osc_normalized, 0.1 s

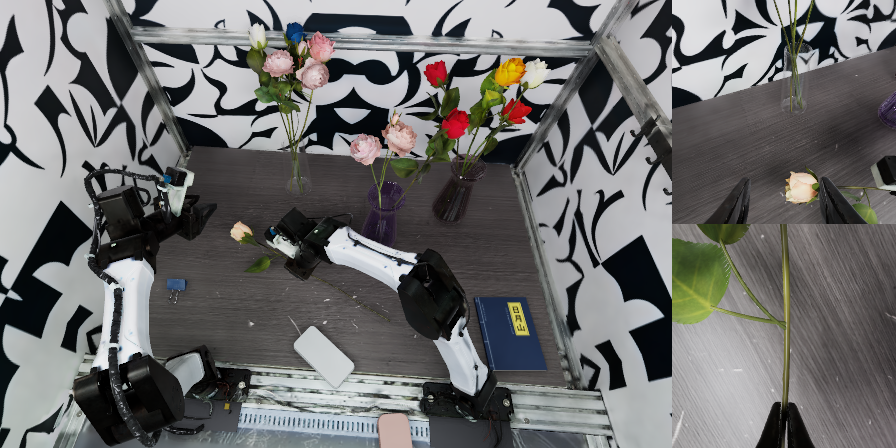R 288 117 70, 16 32 -93, 90 -44 1, 3. L 337 325 263, 82 -39 -42, -43 -90 1, 46. Camera -121 -2 928, 54 3 -84, 6 -100 1

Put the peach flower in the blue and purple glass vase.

[-0.006, -0.072, 0.102, 0.045, -0.038, -0.061, 1.00, 0.000, 0.000, 0.000, 0.000, 0.000, 0.000, -0.01]
